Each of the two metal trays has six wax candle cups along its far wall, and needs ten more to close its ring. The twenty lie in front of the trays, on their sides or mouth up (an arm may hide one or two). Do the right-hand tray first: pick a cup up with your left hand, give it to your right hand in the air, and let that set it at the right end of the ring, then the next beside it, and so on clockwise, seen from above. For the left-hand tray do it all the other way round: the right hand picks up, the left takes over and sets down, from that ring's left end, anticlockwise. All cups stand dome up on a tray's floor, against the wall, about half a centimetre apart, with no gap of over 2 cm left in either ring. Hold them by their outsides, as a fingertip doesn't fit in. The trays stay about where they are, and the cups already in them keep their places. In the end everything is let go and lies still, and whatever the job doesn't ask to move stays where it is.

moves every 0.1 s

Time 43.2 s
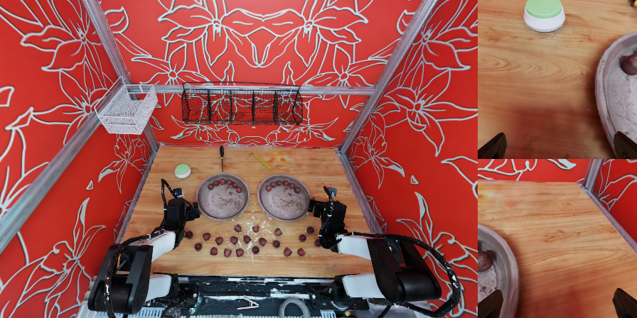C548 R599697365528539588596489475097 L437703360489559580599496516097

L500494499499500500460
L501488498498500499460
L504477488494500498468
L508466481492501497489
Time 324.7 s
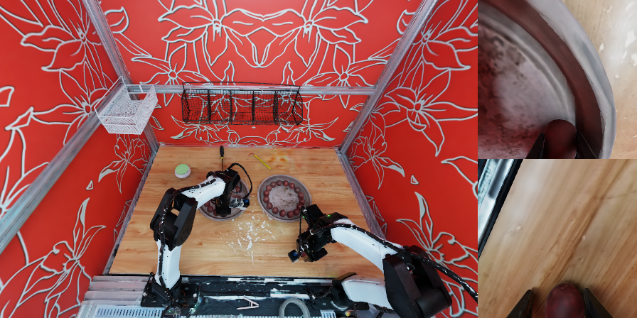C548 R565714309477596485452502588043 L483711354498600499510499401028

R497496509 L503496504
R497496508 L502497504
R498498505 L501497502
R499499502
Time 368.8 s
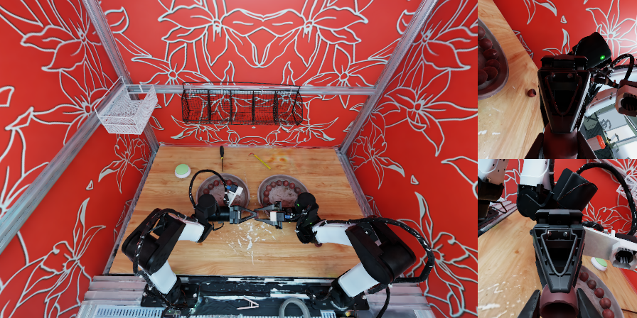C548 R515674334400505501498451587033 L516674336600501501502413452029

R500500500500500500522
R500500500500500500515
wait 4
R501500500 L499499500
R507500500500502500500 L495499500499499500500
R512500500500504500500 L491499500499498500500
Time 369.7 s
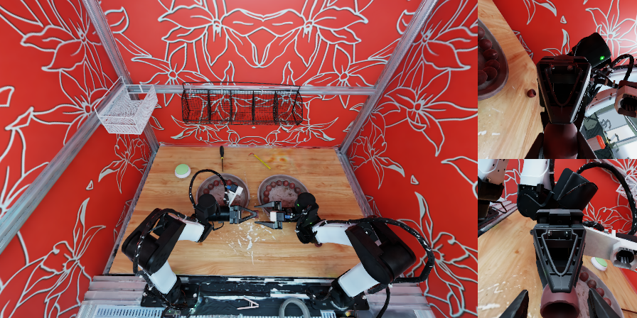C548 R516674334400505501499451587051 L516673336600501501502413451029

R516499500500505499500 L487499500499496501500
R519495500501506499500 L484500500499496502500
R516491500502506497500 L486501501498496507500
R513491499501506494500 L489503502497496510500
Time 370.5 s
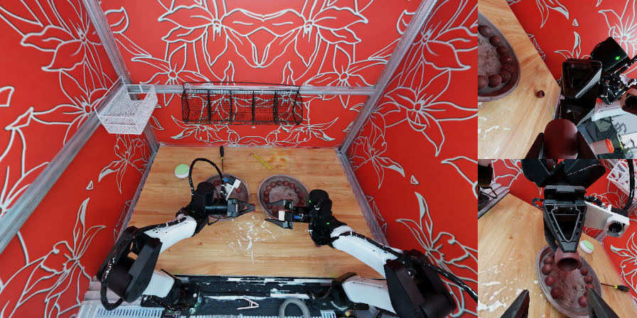C548 R526668334403517515504447585048 L512667340598516507518415451029

R541519494496508477500 L488532522493496527500
R545525489495507476500 L487535523493496528500
R536525488494504480500 L488536517493497524500
R535524485495503480500 L487539515492497523500
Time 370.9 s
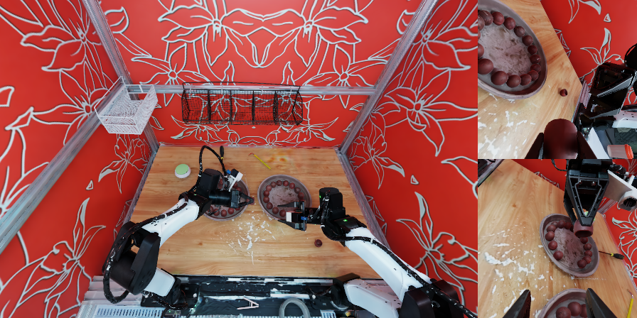C548 R538672334410537524501448585047 L511671348592537510538420454029

R537522484496502480500 L486538516493497523500
R538518485497503482500 L487532518494498521500
R539517484498502481500 L486530520495498522500
R539519482498501481500 L485531520495498523500
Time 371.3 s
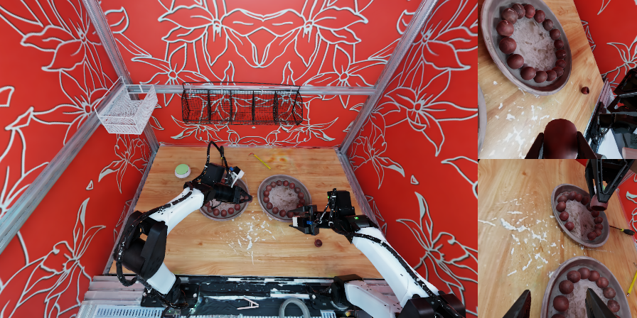C548 R549677332419552527497450587047 L510676354585552511551426457029

R535517484498501482500 L486530517495498521500
R536517483498501481500 L485532516494498522500
R537518482498500479500 L485533516494498524500
R531514486498500482500 L487529513494498521500
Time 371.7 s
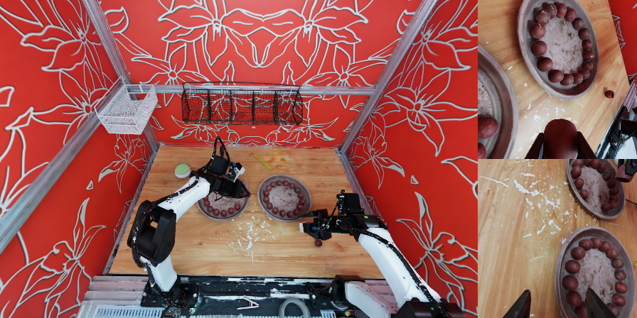C548 R562684329433568529490453588047 L508682363571569513568438461029

R531516485497500480500 L486529512494498523500
R533518485497500478500 L486531510493498525500
R535520485497501475500 L488532511493498528500
R535521485497501473500 L487534509493498530500
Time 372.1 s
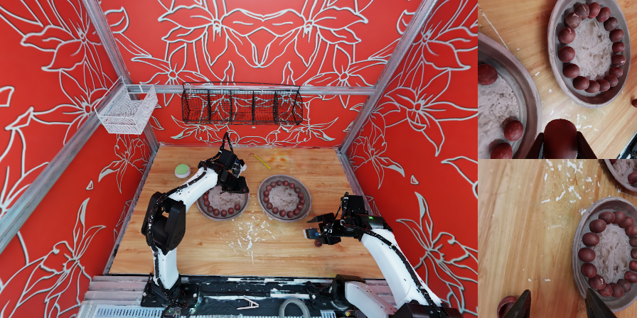C548 R571689326450582528481458589047 L507686370555583514580453464029

R531522485495501473500 L484534503492497531500
R528524485494501473500 L483533500492497531500
R519520486494500480500 L483527496492497525500
R515520486494501481500 L483526494492497523500
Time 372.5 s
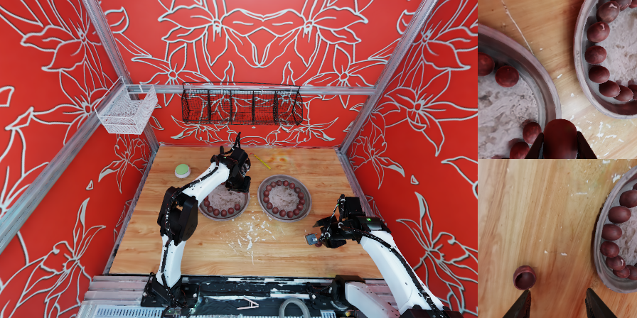C548 R579694324471592526472466590047 L507691373534593513590472466029

R514518488494501483500 L482524493492496522500
R512518489494502483500 L484523494492496521500
R510514491495503488500 L487521493492497517500
R508513493496503490500 L487520491492497515500
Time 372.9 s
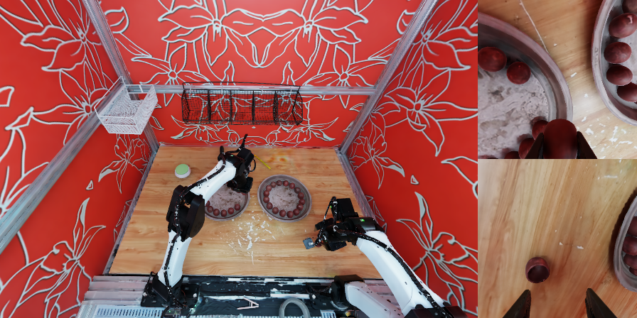C548 R581698322486596523466474590047 L506694373520597511593484468029

R507512494497503492500 L486519491493497513500
R505513494497502493500 L488519492494497513500
R505513494496501493500 L489519493494497512500
R504513494496501493500 L491519493494497512500
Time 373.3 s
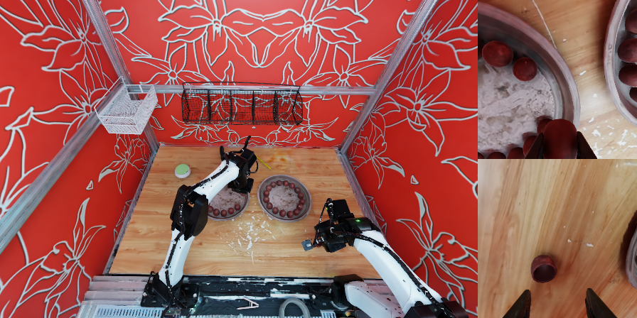C548 R583700321492597521465477591047 L505695373513599511595491470029

R503511495497501494500 L490517493494498511500
R502509495498502496500 L490515493494498509500
R502506495498502498500 L490514492494498507500
R502505495 L490513493494498506500
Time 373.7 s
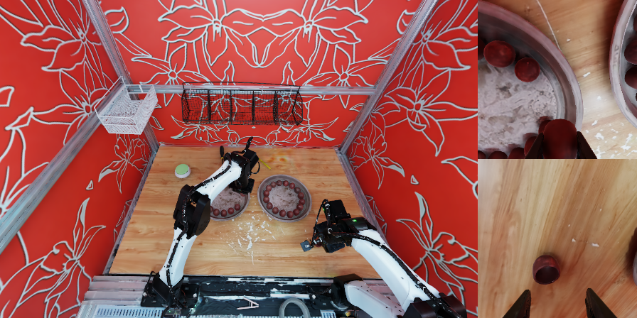C548 R583702321497598520464480591047 L505697373509599511595495471029

R501504495 L491513493494499506500
R500504495 L491513493495499505500
R500504495 L492512494495499505500
R500503496 L494508495497499503500
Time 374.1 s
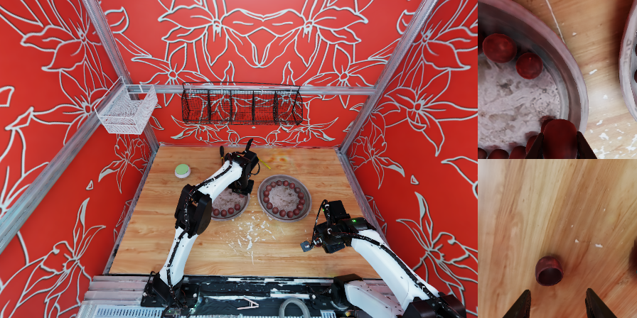C548 R583703320497598520465481592047 L504698373506599508596497471029

R500502497 L495506496497499502500
L497503498
L498502498
L500502498
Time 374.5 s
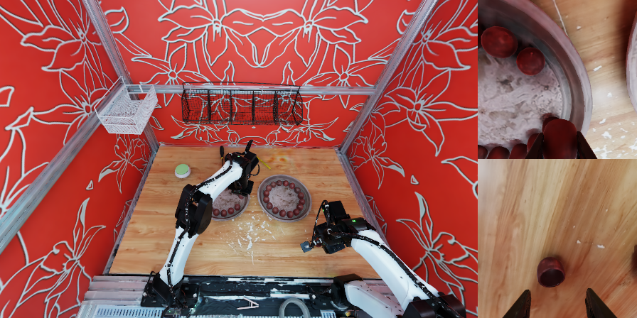C548 R584703320498598519465481592047 L503699372504600506596498472029

L500502499
hold
R500507499495500499500 L498510500498500501500
R500512499492500499500 L497516500497500502500
R499513499491500499500 L497518500496500503500
R499510502493500499500 L497517500497500502500
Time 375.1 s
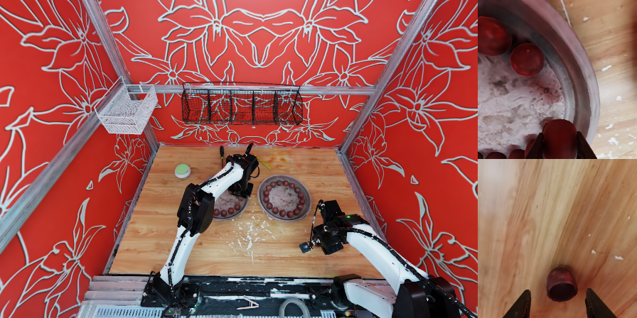C548 R584707318499600508465492593047 L502704371501600502596499472029

R499506505496500499500 L498512501498500502500
R499505506497500499500 L499507503
R499503508498500500500 L500507504499500501500
R499500509 L500504504
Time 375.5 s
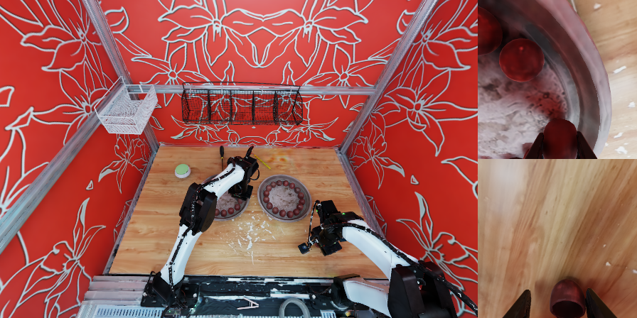C548 R584711317500600501465500594047 L502709370499600499596501472029

R499499510500500500500 L500503505
R499500511500500500500 L501501505501500500500
R499501510499500500500 L501500505
R499499510 L501500505
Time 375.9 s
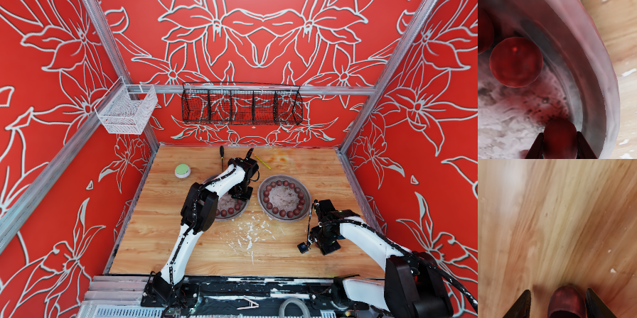C548 R584712317501600496465504594047 L502711370498600497596501472029

R499497510 L501499506
R498495510503500501500 L501497506
R499495510503500501500 L501497506
R499495509503500501500 L501497506
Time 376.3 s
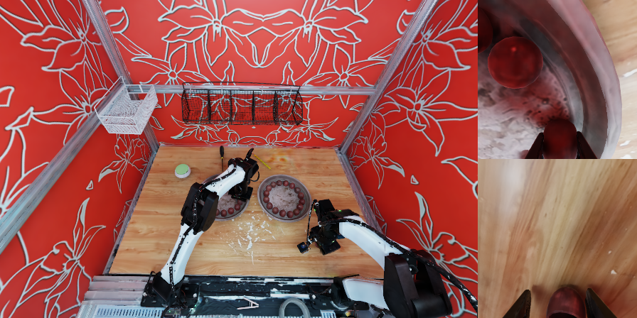C548 R584713317501600496465504594047 L501711370498600497596501472029

R499495509503500501500 L501497506
R499496508 L501497506
R499498505 L502497506
R499499502 L502497505
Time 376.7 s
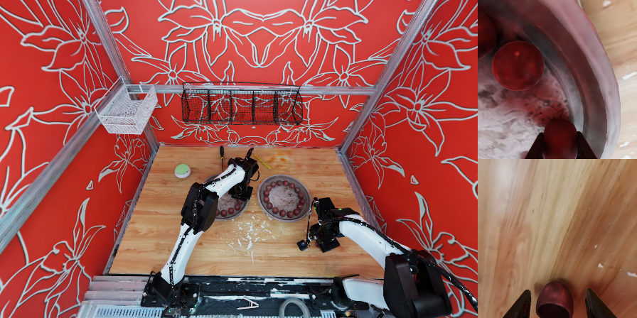C548 R583711319501600499465501594047 L502710371498600498596501472029

L501498503
hold
hold
hold
hold
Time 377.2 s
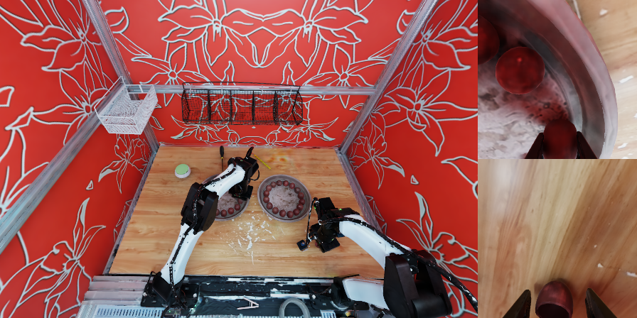C548 R583711319501600499465501594047 L502710371499600499596501472029

R500500500500500500476 L500500500499501500514
R500500500500500500476 L500500500499501500510
R500500500500500500487 L500500499499501500506
R500500500500500500495 L499500497
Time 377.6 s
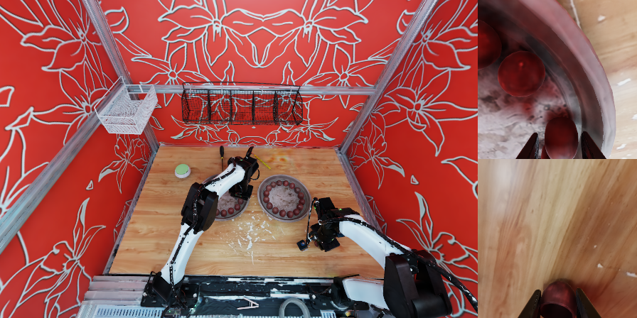C548 R583711319500600499465501594029 L502710372499600500596501472040

R500500500500500500495 L499501497
R500500500500500500495 L499501497
R500499500500500500505 L499500497
R500498500501500500500 L500499498
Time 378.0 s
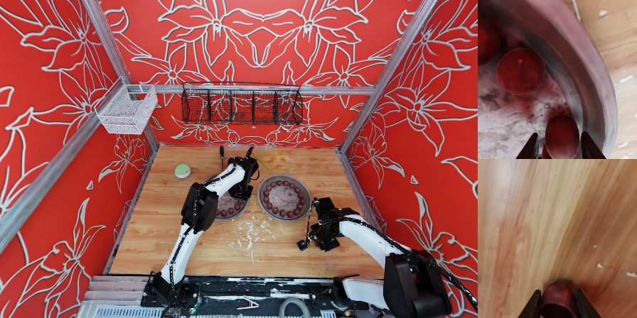C548 R583711319500600499465501594029 L502710372498600499596501471040

R500488500508500501500 L500488499502500498500
R500478501515500502500 L501478500504500497500
R500470500519500504500 L502469500506499493506
R500471495518500504500 L502460500508499490506
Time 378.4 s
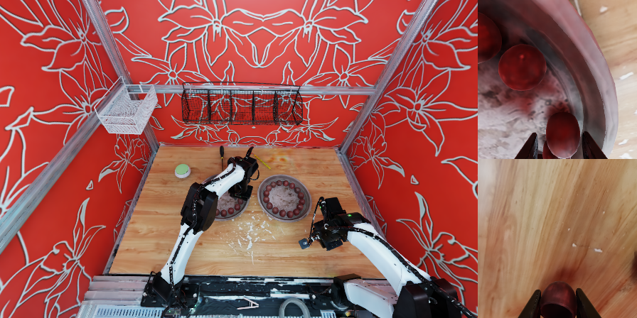C548 R583703322497598518465482592029 L501709371499600499596501471043

R499480491509499505500 L503458498508499484510
R499486490503499506500 L505462497508499480507
R490487493497499512500 L507469492506499476500
R481480498496498517500 L510473488505499473500
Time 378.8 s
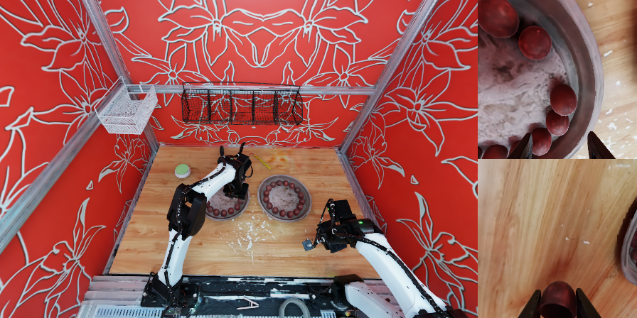C548 R582698321492597523467475591029 L499701368511599502596490474051

R469473504496497520500 L514473485505500472500
R462473504495497521500 L516469485506500472500
R464479501495497519500 L517469489507501475500
R461480500495498519500 L517468489507500476500
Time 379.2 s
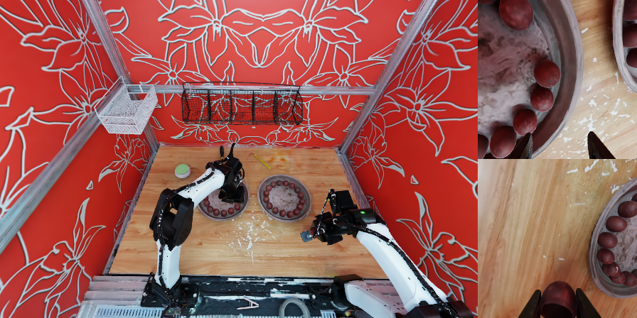C548 R573689324472594520469471591029 L499697361532595501592469476051

R459479500495499519500 L515469488507500476500
R457478502495499519500 L513471485506500477500
R456477504495500519500 L512469484505499476500
R455477506495500519500 L513468485505499476500
